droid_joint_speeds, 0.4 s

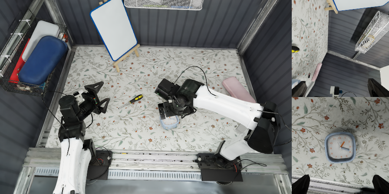R joints 56 87 73 -68 10 43, 184 -78 151, 20 2 -98, 22 -98 3, 93. L joints 11 26 17 -6 41 -96, 248 239 206, 84 -51 -20, 31 15 94, 93. Camera -169 45 885, 51 0 -86, 3 -100 1

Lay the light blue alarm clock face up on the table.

[0.00, 0.01, 0.01, -0.01, 0.01, 0.02, 0.00, 0.00, 0.00, 0.00, 0.00, 0.00, 0.00, 0.00]
